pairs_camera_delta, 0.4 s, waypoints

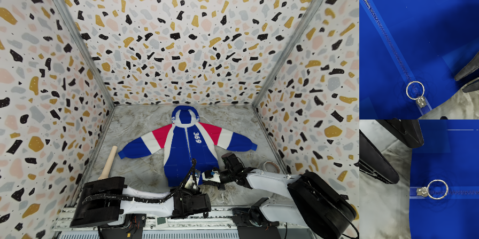R 135 333 716, -80 43 43, -7 -76 65, 10. L 65 327 678, 29 -3 96, 91 32 -26, 31. Camera 790, 1 -65 -76

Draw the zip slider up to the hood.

R: position x=+0 y=+1 z=+0 rotation rx=+0.2 ry=+0.7 rz=+0.2 grip=-10 | L: position x=+8 y=-8 z=+27 rotation rx=-0.3 ry=+0.1 rz=+0.7 grip=+1
